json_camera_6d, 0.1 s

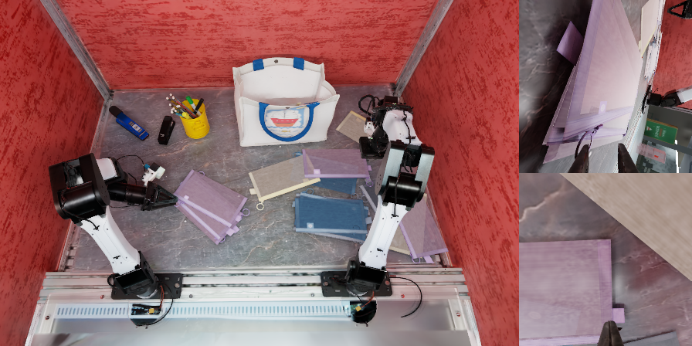R 375 -48 1083, 1 47 88, 100 0 -1, 0. L -280 89 1022, 90 20 39, 44 -41 -80, 22. Camera 982, -1 -47 -88
{"right": {"position": [0.375, -0.048, 1.083], "rotation": [0.000, -0.884, 0.467, 1.000, -0.005, -0.009], "gripper": 0.000}, "left": {"position": [-0.280, 0.089, 1.022], "rotation": [-0.001, -0.888, 0.459, 0.441, -0.412, -0.797], "gripper": 0.022}}

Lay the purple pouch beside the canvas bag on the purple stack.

{"right": {"position": [0.375, -0.048, 1.084], "rotation": [0.000, -0.884, 0.467, 1.000, -0.005, -0.009], "gripper": 0.000}, "left": {"position": [-0.279, 0.089, 1.018], "rotation": [-0.011, -0.881, 0.473, 0.423, -0.433, -0.796], "gripper": 0.023}}
